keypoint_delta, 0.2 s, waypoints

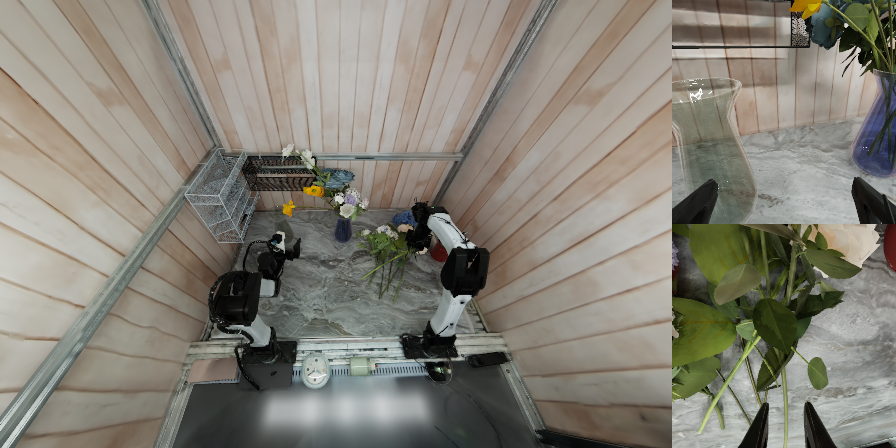R 359 768 494, 1 100 1, 90 0 -44, 23. L -208 725 521, 26 1 96, 96 0 -26, 93. Camera 897, 0 77 64, 100 -1 0

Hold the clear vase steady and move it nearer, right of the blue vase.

R500500500496500502504500498 L469504499494500508483502499
